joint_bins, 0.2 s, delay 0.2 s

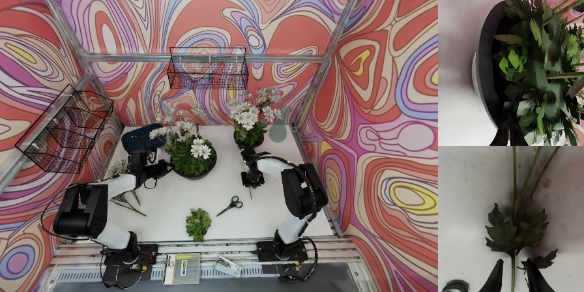R joints 19 99 59 -46 1 16, 290 -210 23, 7 0 -100, 5 -100 0, 22. L joints -5 87 38 8 36 -33, 364 177 90, 55 -64 -54, -5 -67 74, 4. Camera -145 -34 857, 64 -2 -77, -2 -100 1

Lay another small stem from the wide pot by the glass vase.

131 115 140 108 129 128 61 128 128 128 128 128 128 9
